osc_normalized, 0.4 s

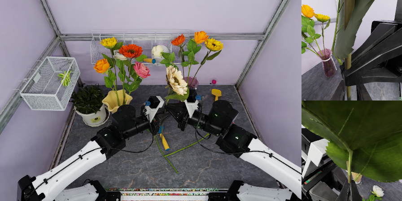R 238 5 401, 49 87 -3, 87 -49 -2, 4. L 243 3 358, 51 -85 -11, -86 -51 -2, 15. Camera -139 64 889, 64 0 -77, 0 -100 0

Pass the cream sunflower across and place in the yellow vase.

[0.000, 0.000, 0.000, -0.003, 0.003, 0.003, 0.24, 0.012, 0.007, -0.001, 0.004, -0.001, 0.019, 1.00]
